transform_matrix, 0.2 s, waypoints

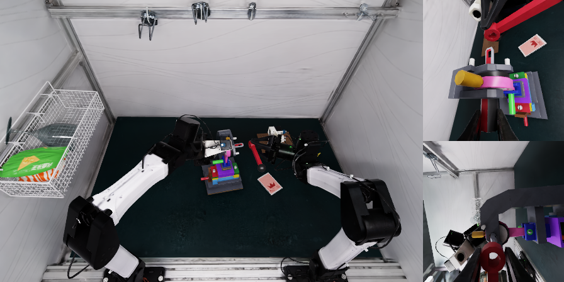R 391 -112 239, 33 94 -4, -6 -2 -100, 28. L 365 31 248, 51 -63 -59, -82 -14 -56, 22. Camera -121 56 877, 64 -1 -77, -1 -100 1
right matrix: 0.943 -0.058 0.327 0.391 -0.328 -0.020 0.944 -0.112 -0.048 -0.998 -0.038 0.239; gripper: 0.028
left matrix: -0.275 -0.817 0.507 0.365 -0.762 -0.136 -0.633 0.031 0.586 -0.560 -0.585 0.248; gripper: 0.022

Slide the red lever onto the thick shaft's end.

right matrix: 0.943 -0.062 0.328 0.392 -0.330 -0.021 0.944 -0.109 -0.052 -0.998 -0.040 0.238; gripper: 0.014
left matrix: -0.267 -0.818 0.509 0.369 -0.763 -0.143 -0.630 0.029 0.589 -0.557 -0.586 0.245; gripper: 0.010
